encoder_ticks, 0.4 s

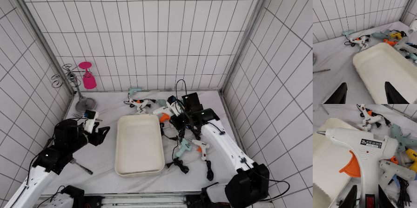R joints 19 78 73 -47 -14 -13, 329 -149 223, 48 42 -77, 62 -79 -5, 29. L joints -18 46 46 -27 9 2, 272 186 256, 78 -43 -45, -46 -89 5, 60. Camera -134 -61 891, 65 0 -76, -1 -100 -1
2261,2940,2882,1516,1884,1898,29,1840,2567,2571,1736,2155,2066,60

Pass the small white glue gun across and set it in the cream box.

2387,2913,2901,1510,1937,1944,0,1814,2576,2620,1669,2219,2109,60
